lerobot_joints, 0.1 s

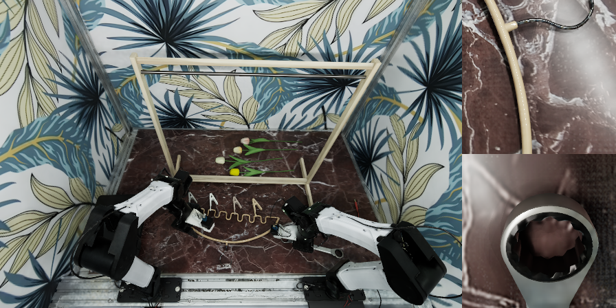R joints 33 78 34 -50 4 -41, 145 -224 14, -3 -10 -99, 96 -27 -1, 29. L joints -18 87 51 -60 30 101, 179 158 73, -27 -44 -86, -88 47 3, 45. Camera -109 60 881, 62 -2 -79, -1 -100 2
{"right_j1.pos": 33.0, "right_j2.pos": 77.6, "right_j3.pos": 33.7, "right_j4.pos": -49.7, "right_j5.pos": 4.0, "right_j6.pos": -41.5, "right_grip.pos": 32, "left_j1.pos": -17.8, "left_j2.pos": 87.3, "left_j3.pos": 51.2, "left_j4.pos": -60.3, "left_j5.pos": 29.6, "left_j6.pos": 100.9, "left_grip.pos": 49}

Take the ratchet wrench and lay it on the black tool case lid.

{"right_j1.pos": 32.9, "right_j2.pos": 77.6, "right_j3.pos": 33.7, "right_j4.pos": -49.7, "right_j5.pos": 4.0, "right_j6.pos": -41.5, "right_grip.pos": 27, "left_j1.pos": -17.5, "left_j2.pos": 87.3, "left_j3.pos": 51.4, "left_j4.pos": -60.4, "left_j5.pos": 29.0, "left_j6.pos": 101.3, "left_grip.pos": 50}
